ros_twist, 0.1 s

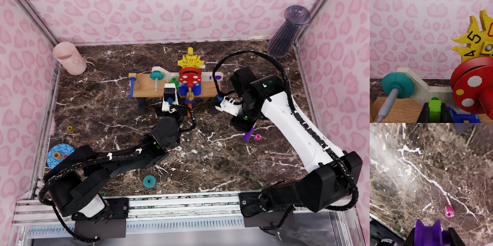R 258 -208 153, 0 0 -100, 81 -58 0, 35. L 369 24 230, 100 -4 1, -4 -100 0, 12. Camera 5 -2 879, 34 -1 -94, -4 -100 0

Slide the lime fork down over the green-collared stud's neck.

right_twist: {linear: {x: 0.000, y: 0.000, z: 0.000}, angular: {x: 0.00, y: 0.00, z: 0.00}}
right_gripper: {position: 0.021}
left_twist: {linear: {x: 0.017, y: -0.004, z: -0.003}, angular: {x: 0.00, y: 0.00, z: 0.00}}
left_gripper: {position: 0.000}
